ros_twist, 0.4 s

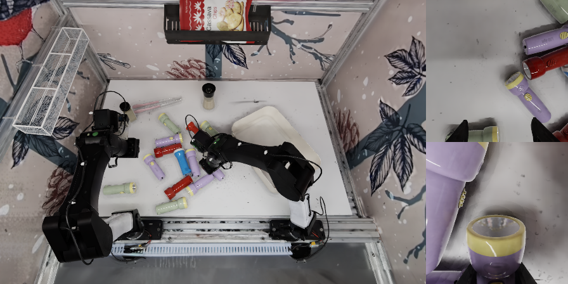R 252 21 27, 12 10 -99, 66 -75 1, 35. L 266 330 152, 33 -1 -94, 0 -100 1, 61. Camera -90 32 911, 46 -2 -89, 0 -100 2

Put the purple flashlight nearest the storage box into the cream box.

right_twist: {linear: {x: 0.028, y: -0.071, z: 0.216}, angular: {x: -0.05, y: 0.04, z: -0.03}}
right_gripper: {position: 0.015}
left_twist: {linear: {x: 0.000, y: 0.000, z: 0.000}, angular: {x: 0.00, y: 0.00, z: 0.00}}
left_gripper: {position: 0.061}
